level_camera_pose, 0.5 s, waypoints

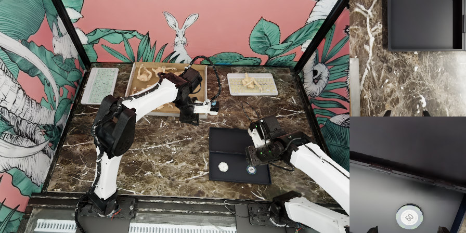R 295 750 293, -4 97 22, 99 1 15, 51. L 82 723 440, 42 91 -5, -10 -1 -99, 27. Camera 831, -1 84 54, 100 1 0
R574688323496597522599501515051 L520681360542591495490499401027

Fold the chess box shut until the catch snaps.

R577679333499599511599502485046 L533685364541591495492498400027
